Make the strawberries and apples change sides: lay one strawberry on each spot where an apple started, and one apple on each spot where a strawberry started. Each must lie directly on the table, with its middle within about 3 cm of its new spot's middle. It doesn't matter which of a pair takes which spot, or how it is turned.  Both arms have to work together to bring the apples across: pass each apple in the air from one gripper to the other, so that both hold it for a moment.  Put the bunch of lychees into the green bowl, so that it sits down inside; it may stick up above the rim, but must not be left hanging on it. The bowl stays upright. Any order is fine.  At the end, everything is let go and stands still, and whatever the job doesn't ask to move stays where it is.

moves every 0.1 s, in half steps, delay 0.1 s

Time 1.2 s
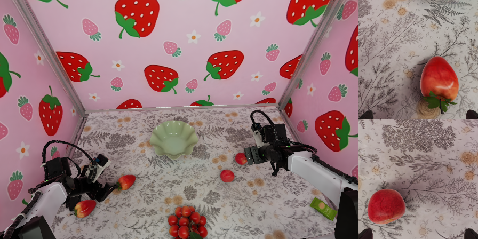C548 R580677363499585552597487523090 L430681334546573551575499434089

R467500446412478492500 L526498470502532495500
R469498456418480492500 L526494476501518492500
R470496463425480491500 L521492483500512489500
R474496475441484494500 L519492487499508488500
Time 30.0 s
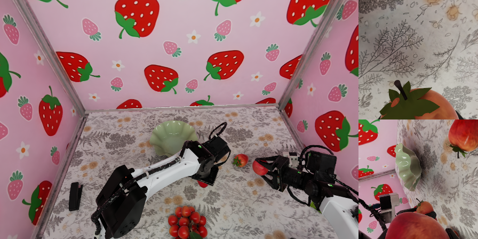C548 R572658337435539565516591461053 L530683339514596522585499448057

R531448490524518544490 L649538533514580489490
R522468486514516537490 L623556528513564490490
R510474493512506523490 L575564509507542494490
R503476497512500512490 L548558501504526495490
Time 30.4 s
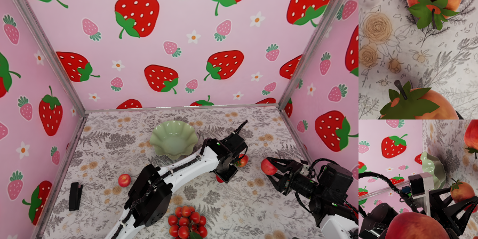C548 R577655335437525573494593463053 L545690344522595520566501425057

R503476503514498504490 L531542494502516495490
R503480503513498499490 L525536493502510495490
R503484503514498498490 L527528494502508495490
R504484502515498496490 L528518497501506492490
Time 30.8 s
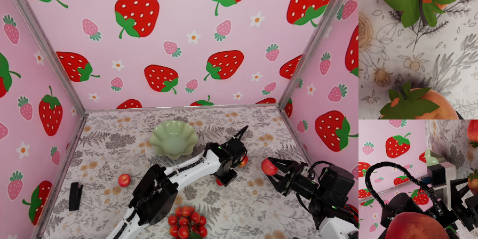C548 R577654334436522574489592463053 L546697343521596518561502421057

R504488502512500497490 L531510498503506493534
R504490502511500496490 L529510498501506492534
R501492503508500497490 L529510498501504492521
R501494503506500496490 L529510498501504492500
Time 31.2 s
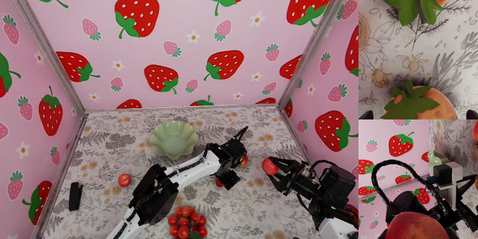C548 R577653335436519574490594467053 L546697344522596518560501420089

L525508498502504495500
L518504499502502495500
L528464515509502484500
L542428529516500474500
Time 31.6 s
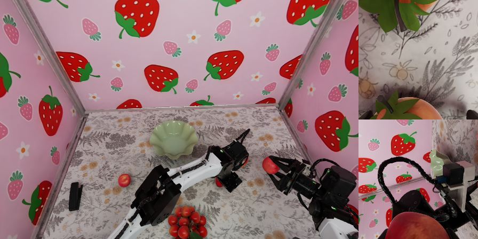C548 R577652335436518575491595469053 L549699343524595518559500419089

L537376534523496458500
L531328538532494442500
R494488519509502495490 L509304534537492431500
R486476537517504490490 L501292538542490420500
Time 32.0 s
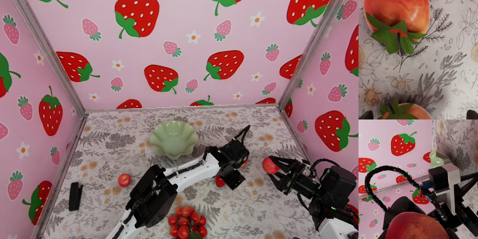C548 R577652335436518575491595469053 L552691344537590524558498418089

R458478551514496493490 L482300545545486413500
R440486557507490499490 L467316545544484410500
R429490561501488503490 L452322540546484406506
R431484563504488502490 L443312536547484403506
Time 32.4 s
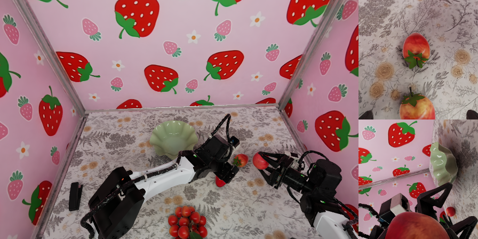C548 R566654340428519567496595469053 L545670346564564542561490421092

R431474568506488501490 L432328531545484408500
R430468570508488501490 L423344525539484417500
R427470571508490501490 L431388518526486435500
R427474571506490501490 L441426511517488453500
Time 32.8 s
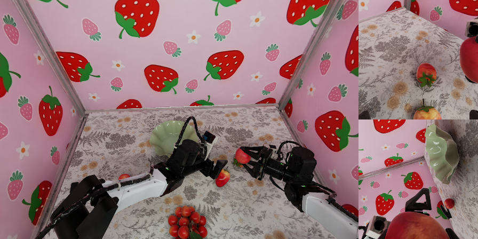C548 R554655347421520558499594466053 L534660349575538554563482425095

R429478571506492501490 L466436507513492466500
R430478574504496500490 L483438503511496474500
R423476547506498501490 L492434503512498479500
R415470519506500501490 L492438503511498481500
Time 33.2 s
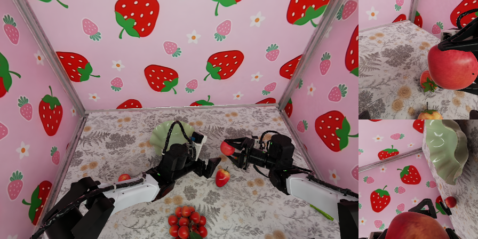C548 R541655355416522551503593464053 L529658350577529557564476427095

R423466492506502501490 L490444502509498484500
R436464483505504502490 L488446501508498486500
R455460487507506503490 L490454502507498488500
R466458487509506504490 L492472503506498492500
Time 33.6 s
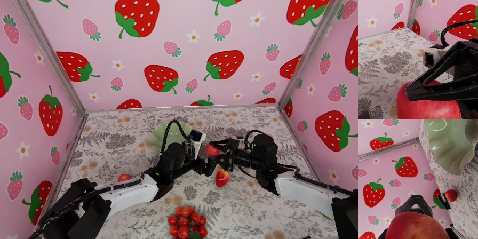C548 R528654351414522545506593464053 L529653350578523558563475426095

R484468497507506505490 L497494501
R494478504505506504490 L498508499
R502484510503508503490 L500508500
R502484510504508502490 L499506502
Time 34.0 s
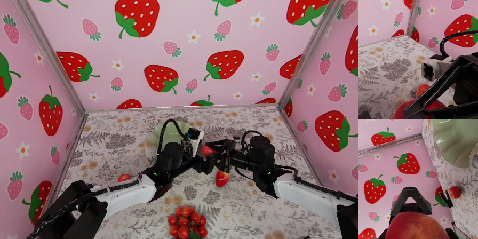C548 R525652349413521545505594466053 L528650350578520559563474426095

R500482509505506502490 L499506502
R500482509505506502490 L499506502
R499484506505504502490 L500506500
R498484504 L500504500
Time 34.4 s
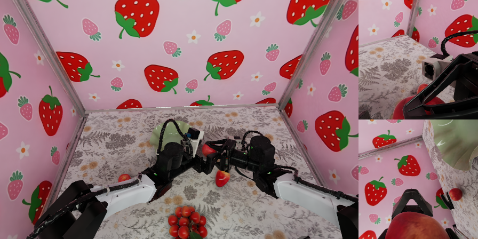C548 R525651350414521547504594466053 L528650350578520559563474426095

R498488504 L500504500
R499492502 L500506500
R499494502 L500504500
R499496502 L500504500
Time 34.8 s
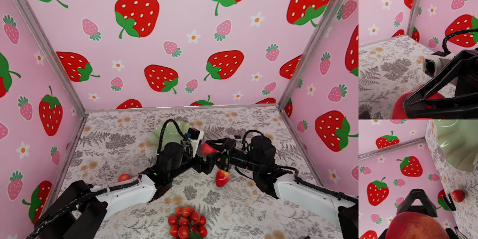C548 R525650350415520548503594467053 L528650350578520559563474426095

hold
hold
R497496501
R497496501
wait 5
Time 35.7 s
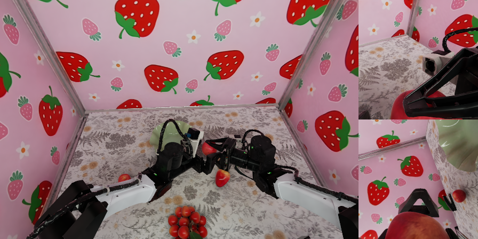C548 R525650350414519548503595468053 L528650350578520559563474426095

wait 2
L502504501499500502492
L502502501499500502492
L502502501499500502484
L500502500499500502484
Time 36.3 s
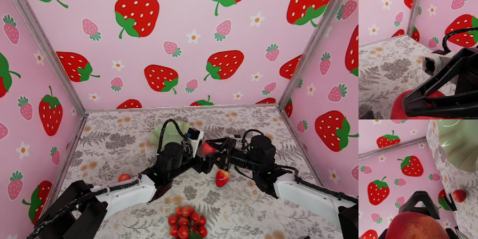C548 R525650350414519548503595468053 L528650350578520559563474426085

L502502501500500500484
L502500501500500500484
L502500501500500500484
L498500504500498500484
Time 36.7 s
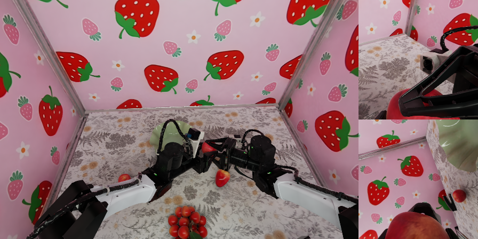C548 R524650350415519548503595468053 L529651350579520558561474425060

L495502507499496502484
L495502507499496502484
L495502507499496502484
L495502507499496502492
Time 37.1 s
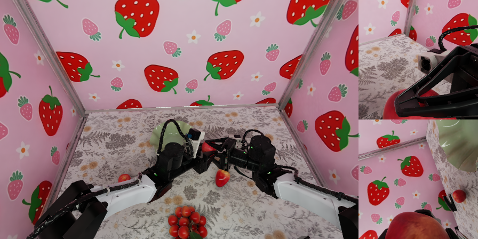C548 R524650350415519548503595468053 L529650349579520557561474425054

L497502507499496502492
L498502505500496500492
L498502505
L496502505
